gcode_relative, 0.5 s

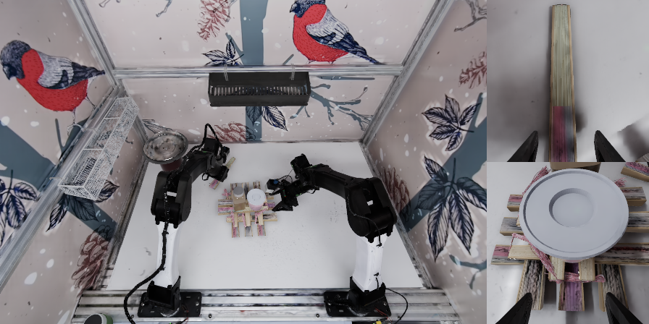R 357 -61 61, -8 70 -71, 100 7 -4, 73. L 522 173 28, 36 -20 -91, -48 -88 0, 55. Camera -116 55 895, 63 1 -77, 0 -100 -1

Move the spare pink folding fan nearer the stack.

T1 G91 G1 X0.1 Y-0.6 Z-2.3 A0.1 B0.2 C0.0 S48.4
T2 G91 G1 X1.5 Y-0.6 Z-10.3 A-0.2 B-0.2 C-0.1 S54.7
